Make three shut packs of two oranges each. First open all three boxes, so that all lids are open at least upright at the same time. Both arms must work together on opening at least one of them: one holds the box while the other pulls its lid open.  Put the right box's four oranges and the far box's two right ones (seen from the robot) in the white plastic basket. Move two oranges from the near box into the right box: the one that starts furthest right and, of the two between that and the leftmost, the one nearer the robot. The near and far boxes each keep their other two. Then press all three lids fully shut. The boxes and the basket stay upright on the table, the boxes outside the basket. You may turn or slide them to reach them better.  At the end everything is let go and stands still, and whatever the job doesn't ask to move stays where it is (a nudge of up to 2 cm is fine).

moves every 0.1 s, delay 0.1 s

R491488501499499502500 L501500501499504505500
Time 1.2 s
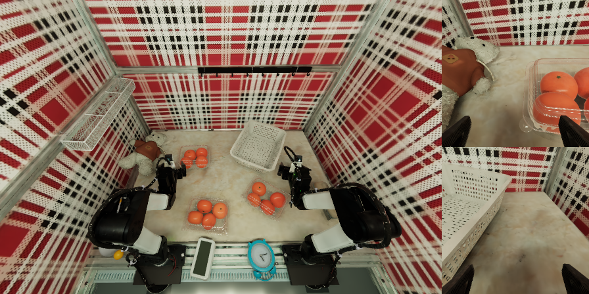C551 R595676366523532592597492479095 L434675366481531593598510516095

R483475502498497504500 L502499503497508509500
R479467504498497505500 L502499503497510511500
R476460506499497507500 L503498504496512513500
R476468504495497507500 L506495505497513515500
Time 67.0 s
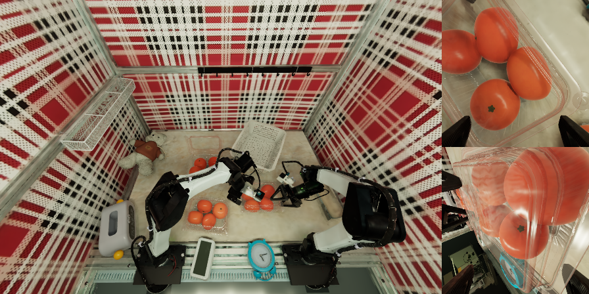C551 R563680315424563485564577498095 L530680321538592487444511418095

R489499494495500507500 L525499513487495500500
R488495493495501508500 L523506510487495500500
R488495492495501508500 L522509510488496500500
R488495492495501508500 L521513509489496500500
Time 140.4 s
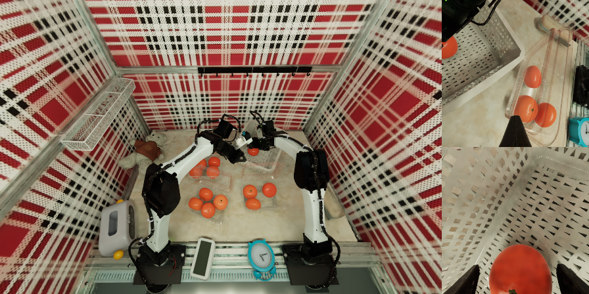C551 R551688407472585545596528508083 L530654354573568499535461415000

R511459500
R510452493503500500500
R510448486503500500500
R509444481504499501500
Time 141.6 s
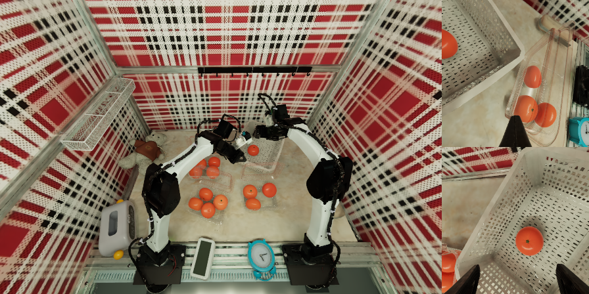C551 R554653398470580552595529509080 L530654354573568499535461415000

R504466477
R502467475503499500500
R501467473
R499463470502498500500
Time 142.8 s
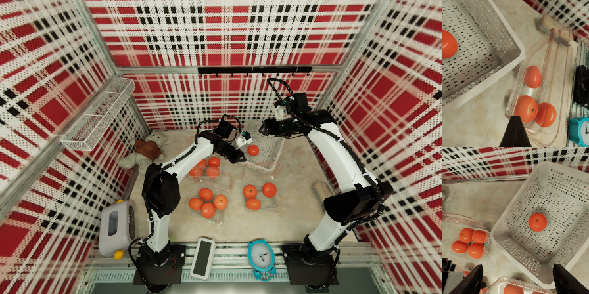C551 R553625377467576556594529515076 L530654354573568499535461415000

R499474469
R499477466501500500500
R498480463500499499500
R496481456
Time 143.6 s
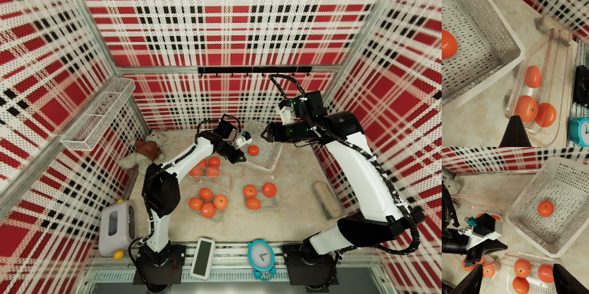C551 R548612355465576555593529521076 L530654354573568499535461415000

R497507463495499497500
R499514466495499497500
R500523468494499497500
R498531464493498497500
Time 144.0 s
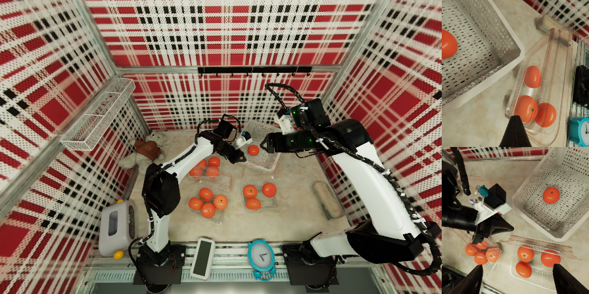C551 R546614344464579550593528523076 L530654354573568499535461415000

R498522473495499498500
R498522477497499499500
R498527480497499499500
R497536477495499498500
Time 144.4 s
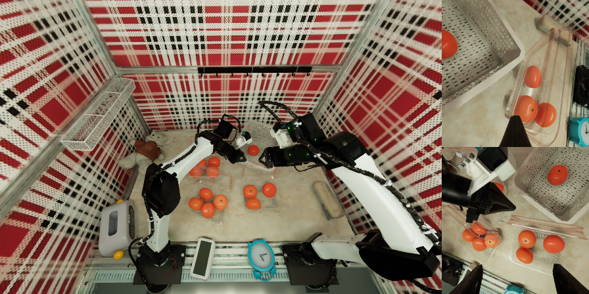C551 R545623334465584542593527524076 L530654354573568499535461415000

R497526484
R496526488499499500500
R497530490499499500500
R497538487497499499500
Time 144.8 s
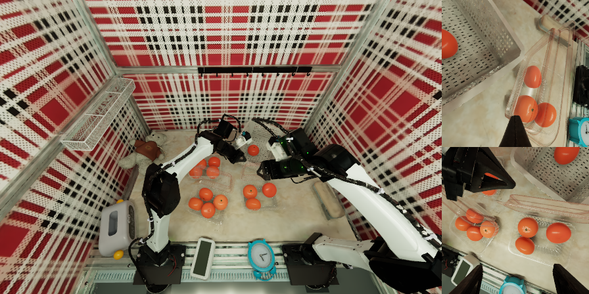C551 R544634327466587535593526525076 L530654354573568499535461415000

R496529490
R496530492499499501500
R496532493499499501500
R497539491498498501500
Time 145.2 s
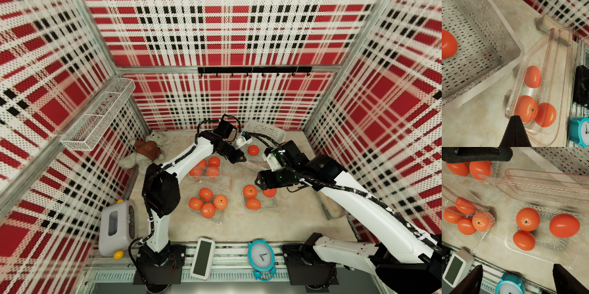C551 R543645322468590529593525526076 L530654354573568499535461415000

R496530494
R495531495499498501500
R494532495499498502500
R495539493498498502500
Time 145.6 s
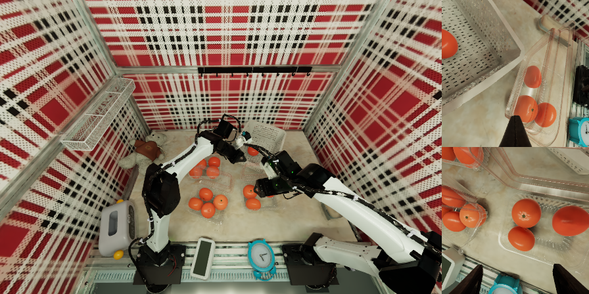C551 R543657320469592525593524526076 L530654354573568499535461415000

R496533494
R495527497500498502500
R494522499500498503500
R495522498
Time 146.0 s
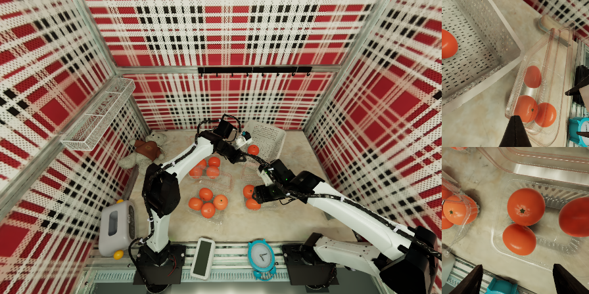C551 R543667318469593521593524527076 L530654354573568499535461415000

R497522497
R498520497499499501500
R497517498
R498515497498499500500
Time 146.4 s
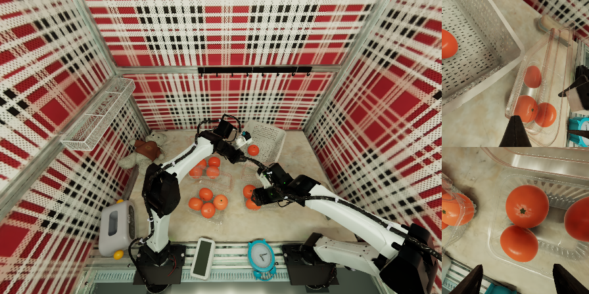C551 R542673317468592521593526528076 L530654354573568499535461415000

R499516496
R499516496
R500517495
R500514495498499500500
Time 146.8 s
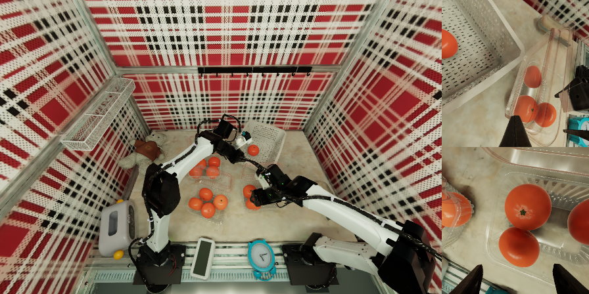C551 R542675317468593520593526528076 L530654354573568499535461415000

R500511496
R500508496
R500508496
R501508496
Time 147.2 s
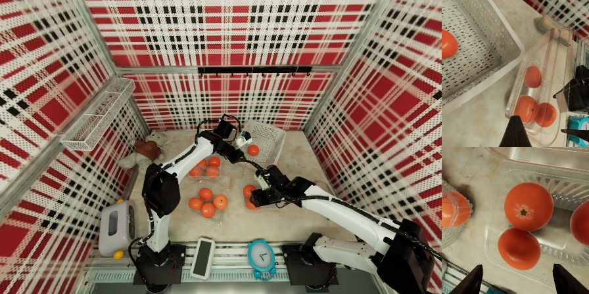C551 R542676317468593520592526528076 L530654354573568499535461415000

R501508496
R501507496
R501504498
hold
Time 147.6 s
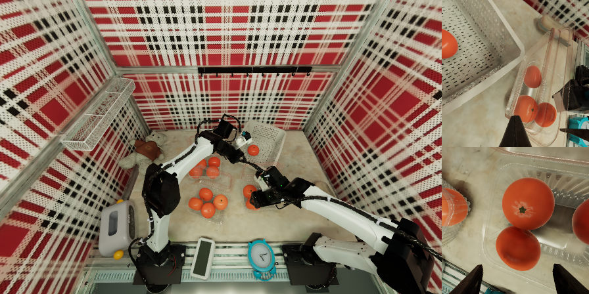C551 R542678316468593518592526528076 L530654354573568499535461415000

hold
hold
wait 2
R499512499500505500507
R498525499500510500507
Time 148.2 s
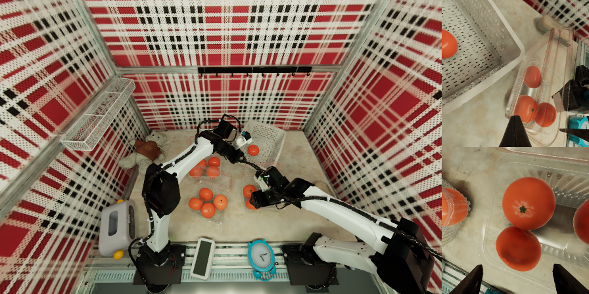C551 R542679316468593518592527528078 L530654354573568499535461415000

R496529499500509500500
R494525503501507500500
R492516508504505501500
R492513509505504502500
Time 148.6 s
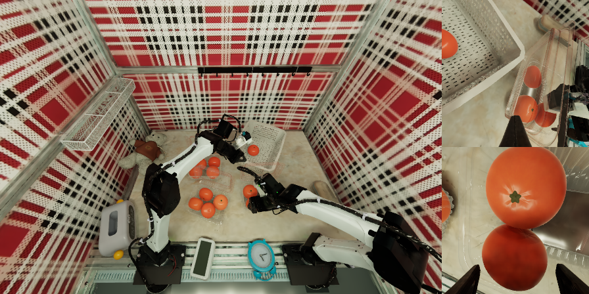C551 R541689313470594517594526522082 L530654354573568499535461415000

R493514508504503501500
R494515506503502500500
R496510505503502500494
R498505504503502500494
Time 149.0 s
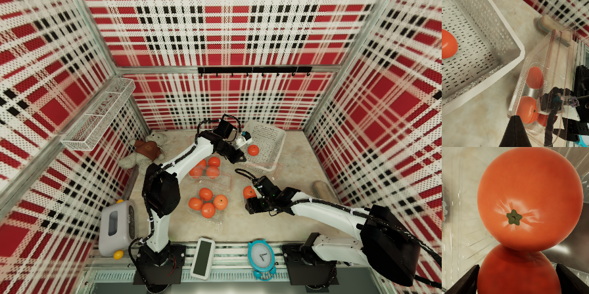C551 R539694314469593518594527521080 L530654354573568499535461415000

R499501505503502500487
R499500505502502500487
R500500504502501499487
R501500503501501499487
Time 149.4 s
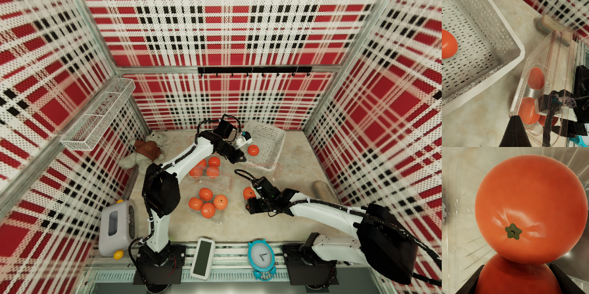C551 R538694314468593519594528521065 L530654354573568499535461415000

R502497503501501499487
R503494503501501499487
R507477504501501499494
R512460505501501499494
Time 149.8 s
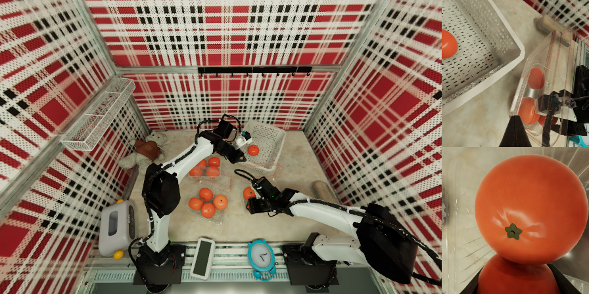C551 R538694314469593519594527521061 L530654354573568499535461415000

R515438507502501500494
R519426507502500500504
R517448500
R514475493497497496500
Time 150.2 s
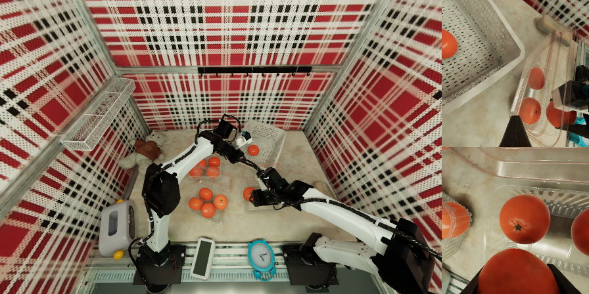C551 R541676319467591525594529519061 L530654354573568499535461415000

R511498488495497495500
R507501491496498496500
R504498496498498498500
R502497498
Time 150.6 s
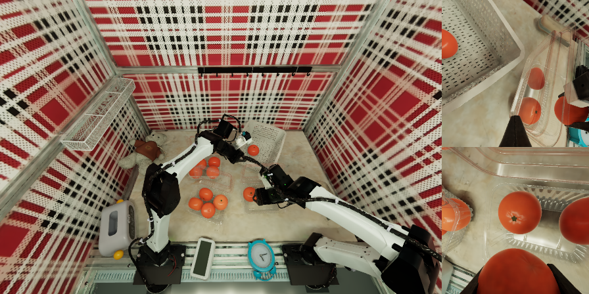C551 R544674317470593522594526519061 L530654354573568499535461415000

R501496500
R499495502
R499496502
R499498502
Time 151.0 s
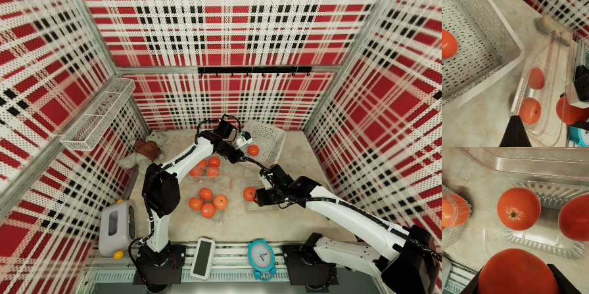C551 R544673316470593520594526521061 L530654354573568499535461415000

hold
hold
R507476502502500501500
R513453502504499501500
R519434504506499501500
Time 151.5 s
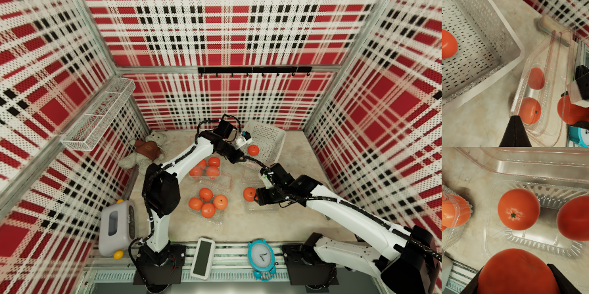C551 R545670317470593521594526520061 L530654354573568499535461415000

R522428501507497500500
R525434500505496498500
R526441501503495496500
R526445507503495496500
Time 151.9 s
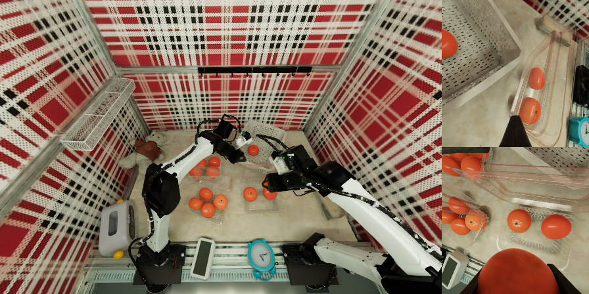C551 R550644322467589532594527523061 L530654354573568499535461415000

R524448514503494496500
R522455524504494496500
R519459533506493497500
R513474535505492498500
